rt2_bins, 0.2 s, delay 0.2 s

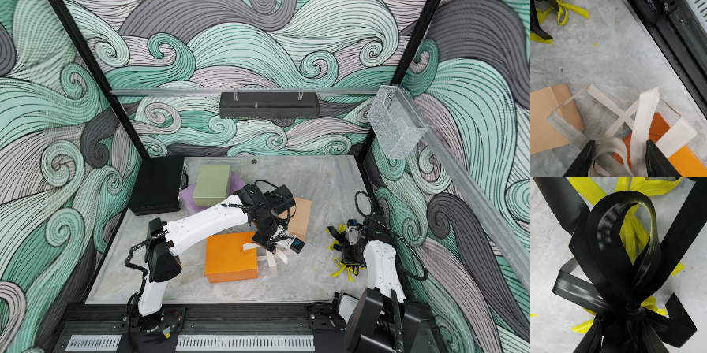R 181 -374 64, 22 -1 -98, -2 -100 1, 35. L 178 -101 177, -12 -29 -95, -81 58 -8, 44. Camera -129 -65 882, 65 0 -76, -1 -100 0

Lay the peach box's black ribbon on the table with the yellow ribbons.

0 128 128 127 128 129 127 83 126 107 121 118 129 131 154
